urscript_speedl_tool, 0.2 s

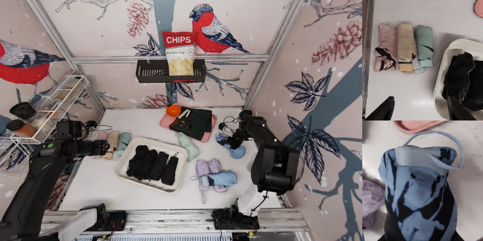R 279 698 405, -17 98 13, 70 3 71, 42. L -393 584 327, -1 85 52, 100 0 1, 68. Camera 797, 0 77 64, 100 1 0

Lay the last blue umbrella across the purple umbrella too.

speedl(in_tool([0.024, -0.257, 0.005, 0.32, 0.02, -1.29]), a=5) # right
rq_move(255) # right
speedl(in_tool([0.000, 0.000, 0.000, 0.00, 0.00, 0.00]), a=5) # left
rq_move(59) # left
